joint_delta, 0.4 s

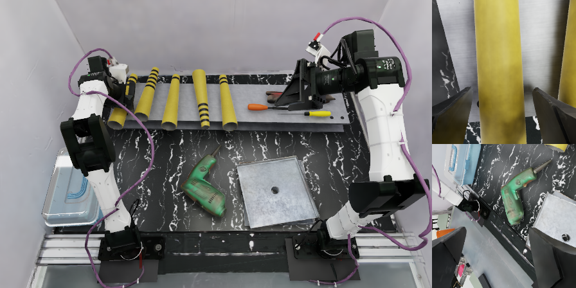R joints 4 93 116 -80 -50 7, 297 -149 364, 30 78 -55, 36 -62 -69, 72. L joints 12 126 110 -45 9 19, 508 397 91, 52 -6 -85, -14 -99 -1, 70. Camera -174 33 940, 51 1 -86, 0 -100 -1

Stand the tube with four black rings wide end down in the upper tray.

R500500500500500500501 L485460651327491482501
